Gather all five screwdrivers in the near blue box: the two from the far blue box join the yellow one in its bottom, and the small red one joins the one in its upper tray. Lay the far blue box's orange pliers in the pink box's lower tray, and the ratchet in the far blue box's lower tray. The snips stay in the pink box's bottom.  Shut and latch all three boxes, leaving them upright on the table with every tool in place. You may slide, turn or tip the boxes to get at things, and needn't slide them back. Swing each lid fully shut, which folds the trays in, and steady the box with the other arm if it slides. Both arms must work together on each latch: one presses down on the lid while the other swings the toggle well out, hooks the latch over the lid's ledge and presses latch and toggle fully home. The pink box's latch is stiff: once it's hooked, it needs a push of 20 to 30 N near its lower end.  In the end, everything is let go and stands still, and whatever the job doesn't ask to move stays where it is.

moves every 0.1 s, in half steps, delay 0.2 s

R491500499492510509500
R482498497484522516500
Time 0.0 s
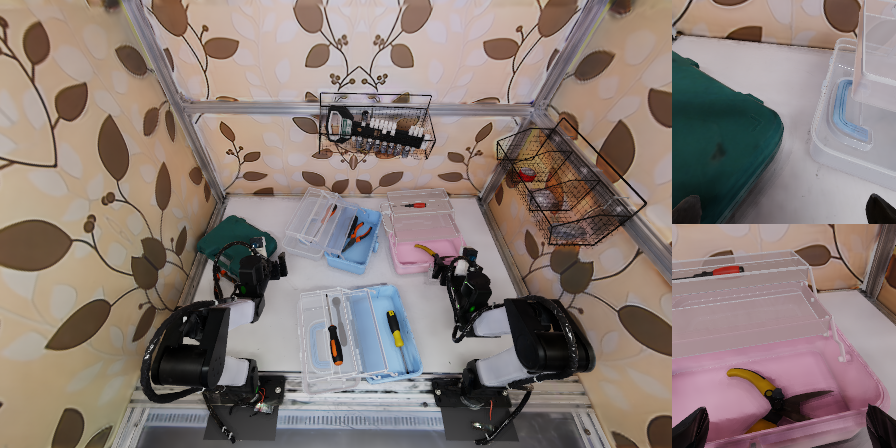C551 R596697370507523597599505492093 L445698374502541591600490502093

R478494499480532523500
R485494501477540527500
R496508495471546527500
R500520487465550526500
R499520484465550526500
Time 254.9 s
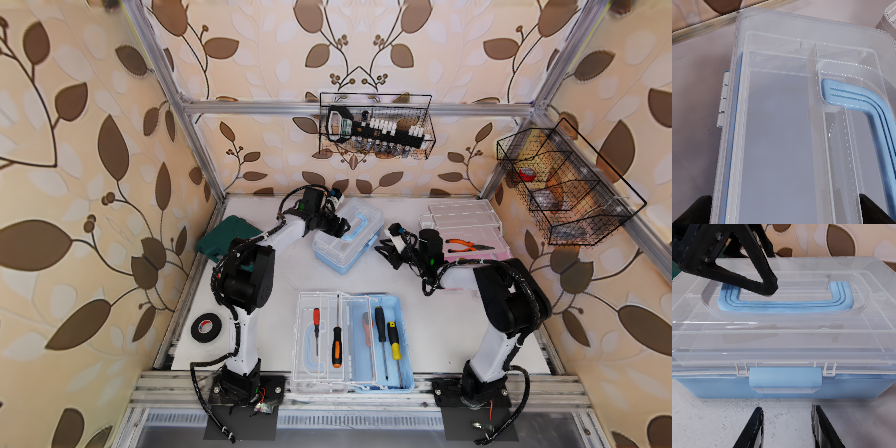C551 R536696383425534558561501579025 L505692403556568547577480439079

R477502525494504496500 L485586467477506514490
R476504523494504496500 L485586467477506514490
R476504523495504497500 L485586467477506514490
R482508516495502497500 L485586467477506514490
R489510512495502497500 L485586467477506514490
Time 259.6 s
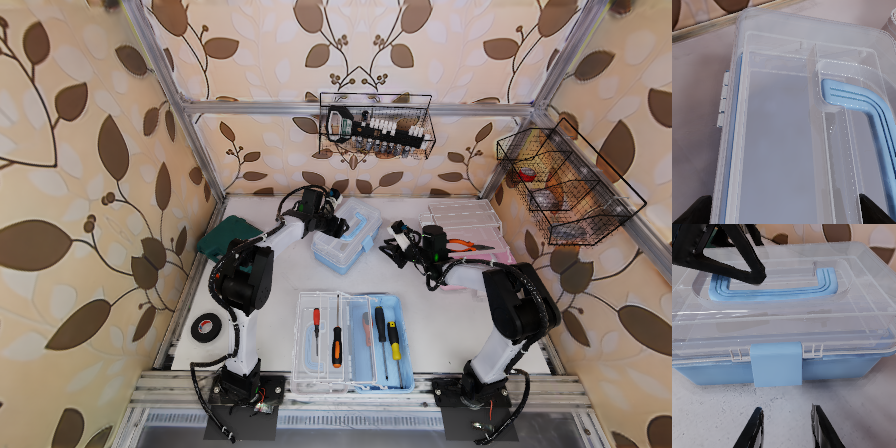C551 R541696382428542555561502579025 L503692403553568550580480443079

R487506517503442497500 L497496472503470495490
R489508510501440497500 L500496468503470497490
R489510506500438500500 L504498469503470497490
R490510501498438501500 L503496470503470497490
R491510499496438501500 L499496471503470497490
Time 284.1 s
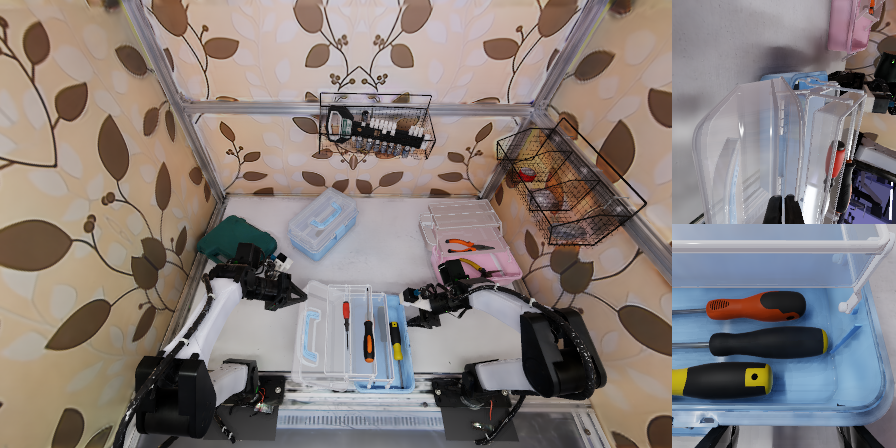C551 R552709327425567499501502600055 L481680328581558508558419504000

R496494499 L559456514492492513500
R496494499 L551464515495494510500
R497494499 L554470516495492510500
R498498501 L551480519494490513500
L558478521496492514500
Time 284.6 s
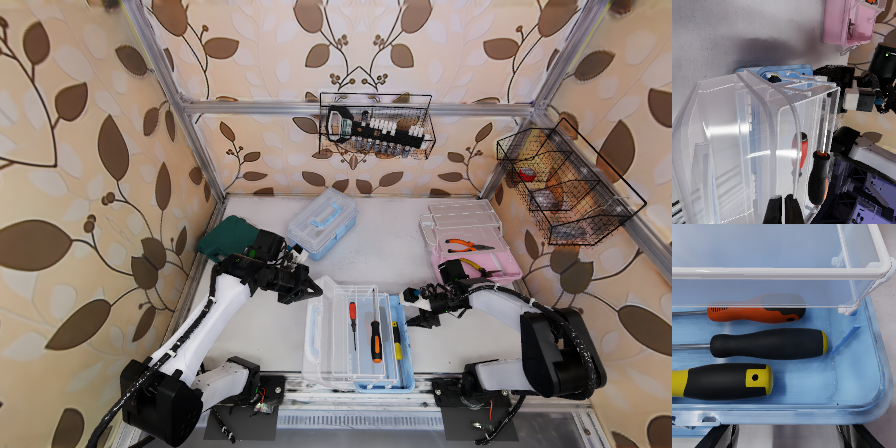C551 R551709327424565499501502600055 L491671327576565505565424505000

L541488522497492509500
L533496523499490509500
L529498524499490509500
L533498525501492508500
L532498525500492506500
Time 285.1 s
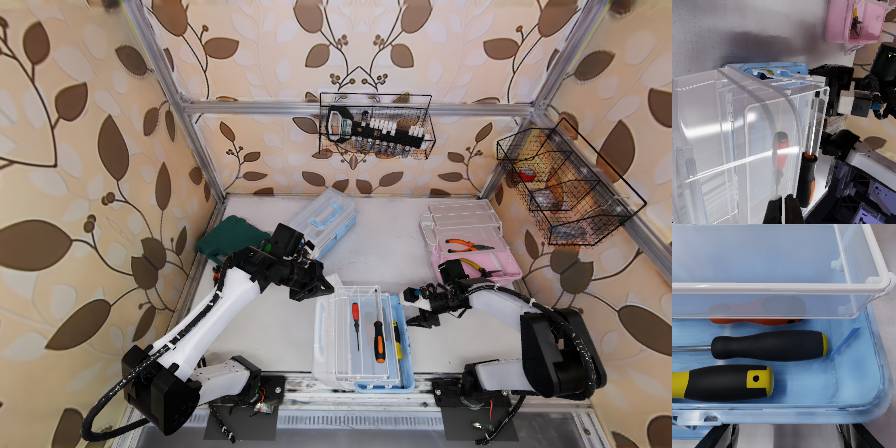C551 R551708327424565499500502600055 L499667327571570504570428507000

L527500525502492506500
L525500525502492506500
L525502525502492506500
L527502525502492506500
L523502524502492506500
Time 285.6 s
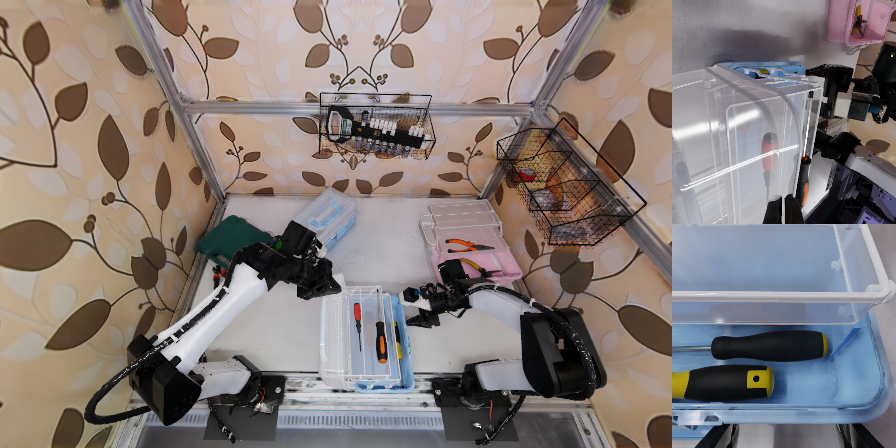C551 R551708327424564499500501600055 L504666326569572503572431508000

L516502524503492503500
L512504523503494503500
L508504525503494503500
L508504525503494503500
L508504525503494501500
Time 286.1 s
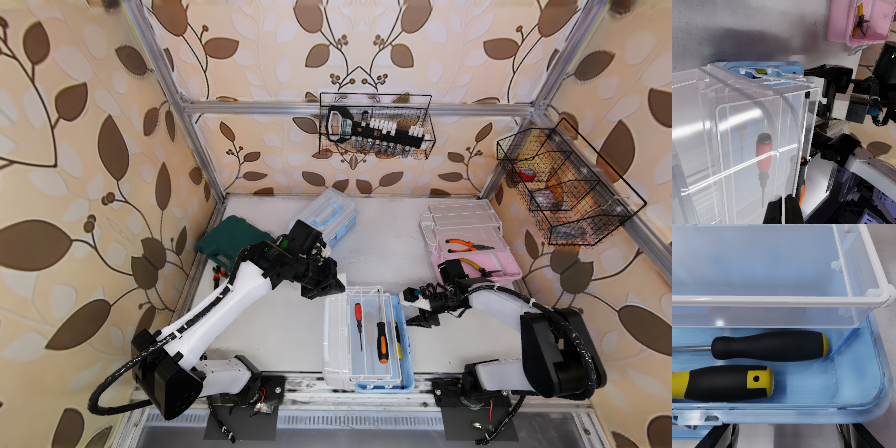C551 R551708327424564499500501600055 L506665326568574503573432508000

L508504523504494501500
L504504520504494501500
L503504516
L501506510
L501506508
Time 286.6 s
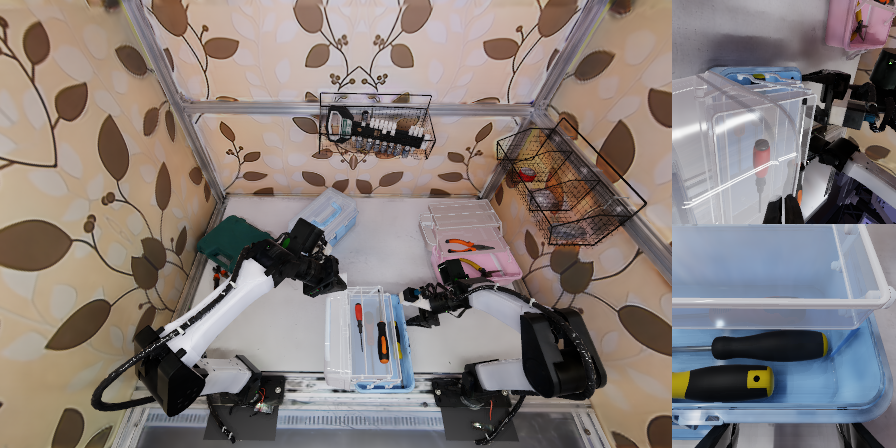C551 R551708327424564499500501600055 L507665328568574505573432509000

L500506506
L499506504
L498506501
L498506501
L498506501
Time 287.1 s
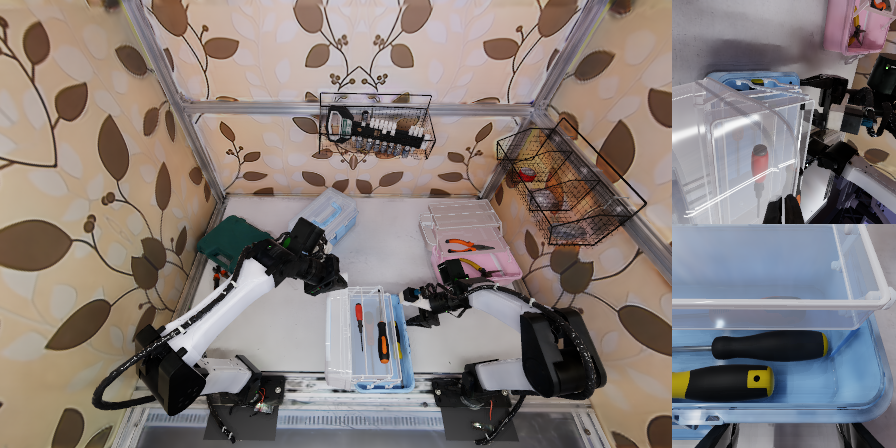C551 R551708327424564499500501600055 L507665329568573506573432509000

R525484500501502496500 L498506501
R546466499499502492500 L498506501
R547438497500500494486 L498506501
R539420489499498496486 L496506499
R525438473492496496492 L496506499
R513440464487498500477 L496506499
R506438462485500505478 L497506499
